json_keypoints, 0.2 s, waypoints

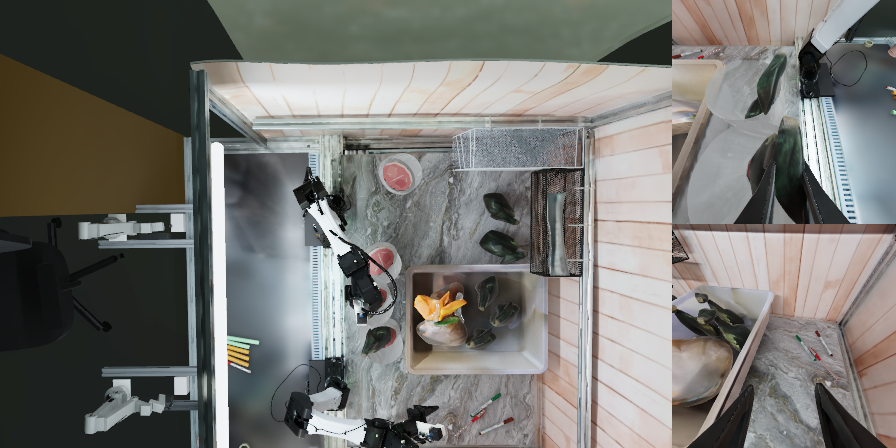R 339 -337 260, 88 16 -44, 17 -99 -1, 60. L 96 14 219, 2 -77 -63, -100 -2 -1, 23. Camera 44 358 2020, -1 -3 -100, 100 -2 -1
{"right": {"points": [233.4, -355.4, 312.9, 332.4, -297.2, 259.9, 346.1, -376.1, 259.4]}, "left": {"points": [93.5, 106.9, 294.7, 74.2, 13.6, 218.6, 117.4, 14.5, 218.8]}}

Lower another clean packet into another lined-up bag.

{"right": {"points": [233.3, -355.5, 312.6, 332.4, -297.2, 259.9, 346.1, -376.0, 259.3]}, "left": {"points": [94.2, 109.5, 289.6, 89.5, 17.7, 211.9, 109.5, 18.6, 212.1]}}
